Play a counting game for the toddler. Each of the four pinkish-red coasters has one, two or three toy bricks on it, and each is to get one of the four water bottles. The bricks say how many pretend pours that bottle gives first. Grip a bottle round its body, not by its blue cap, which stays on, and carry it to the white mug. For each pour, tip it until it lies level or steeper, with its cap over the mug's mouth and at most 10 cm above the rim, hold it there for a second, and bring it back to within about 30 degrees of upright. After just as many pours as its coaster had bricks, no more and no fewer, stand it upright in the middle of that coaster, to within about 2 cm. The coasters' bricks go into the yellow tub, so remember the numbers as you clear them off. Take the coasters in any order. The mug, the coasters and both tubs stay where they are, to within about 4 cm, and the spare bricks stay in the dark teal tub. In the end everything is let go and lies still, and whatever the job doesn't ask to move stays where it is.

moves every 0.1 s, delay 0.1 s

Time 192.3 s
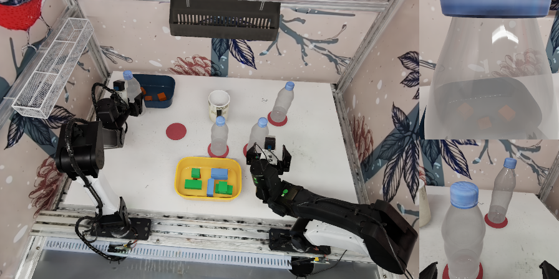C558 R563697360520515597597484482090 L437697420527514595596503473063

L526480500502494507490
L527472503505494508490
L529465505508495508490
L533459508510496507490
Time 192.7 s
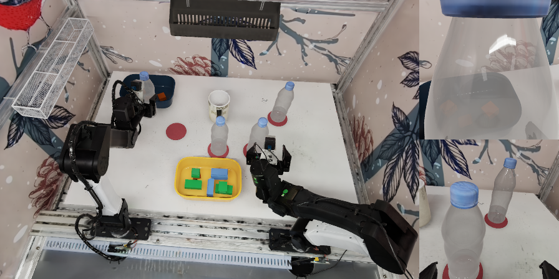C558 R563697360520515597597484482090 L448699420523521595596509474063

L532456511512496506490
L531459511511496506490
L531465512510496505490
L533474513509496505490
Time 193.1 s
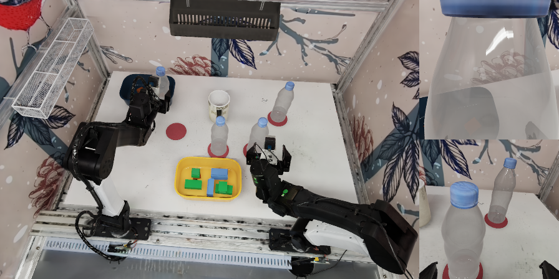C558 R563697360520515597597484482090 L462692422523515596595516475063

L532481513507495505490
L533484513507495505490
L532482513508494504490
L530481513508494504490
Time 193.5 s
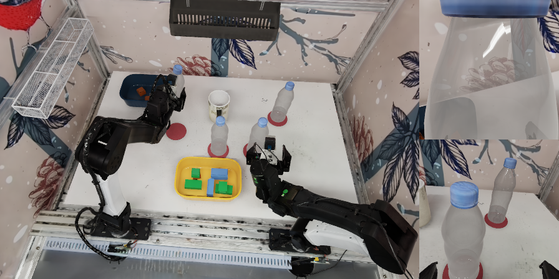C558 R563697360520515597597484482090 L476693425522515596594522475063

L518479510508495502490
L513478508508495502490
L512476507508495501490
L512476509508495500490
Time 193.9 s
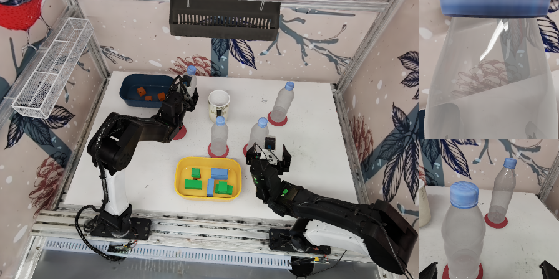C558 R563697360520515597597484482090 L484695426519515597594527478063

L512477508507496500490
L511478505507497499490
L507478505506497499490
L505479505506497499490
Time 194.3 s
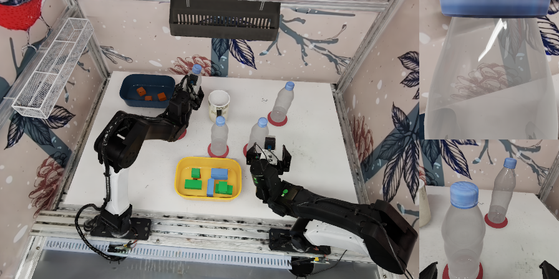C558 R563697360520515597597484482090 L489694428517513598594528480063

L506478505506498499490
L507479505506498499490
L507480504506498499490
L504480504505498499490
